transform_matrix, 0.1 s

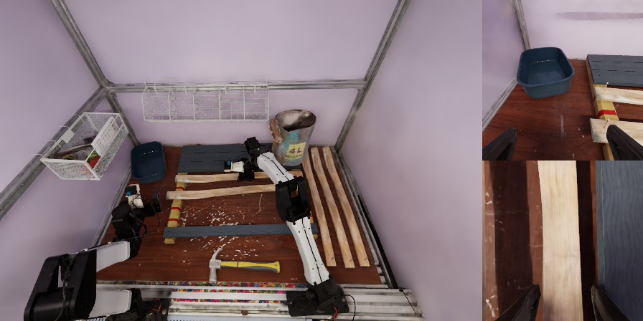R 530 -63 47, 20 49 -85, 98 -2 22, 48. L 388 329 133, 97 6 -25, 6 -100 1, 88. Camera -85 -61 878, 65 -2 -76, -5 -100 -2
right matrix: -0.084 0.976 0.200 0.530 0.874 -0.024 0.486 -0.063 0.479 0.215 -0.851 0.047; gripper: 0.048
left matrix: 0.254 0.059 0.965 0.388 0.020 -0.998 0.055 0.329 0.967 0.006 -0.255 0.133; gripper: 0.088

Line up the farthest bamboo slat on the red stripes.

right matrix: -0.069 0.979 0.191 0.529 0.879 -0.031 0.476 -0.065 0.472 0.201 -0.859 0.043; gripper: 0.050
left matrix: 0.360 -0.207 0.910 0.400 -0.183 -0.972 -0.148 0.267 0.915 -0.113 -0.388 0.130
